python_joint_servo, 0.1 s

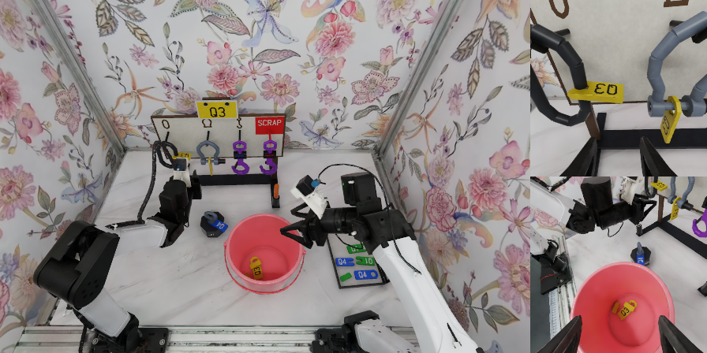R joints 14 60 64 -52 -48 -23, 214 -123 297, 26 83 -49, 88 -42 -24, 69. L joints -23 96 43 42 -26 -1, 455 194 192, 99 7 -16, 6 -100 -6, 42. Camera -130 -55 880, 64 0 -77, 0 -100 1
right.servo_j([0.242, 1.042, 1.119, -0.902, -0.835, -0.403])
right.gripper.move(0.069)
left.servo_j([-0.403, 1.679, 0.754, 0.740, -0.459, -0.023])
left.gripper.move(0.042)

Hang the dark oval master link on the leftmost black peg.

right.gripper.move(0.070)
left.servo_j([-0.285, 1.625, 0.672, 0.866, -0.321, 0.039])
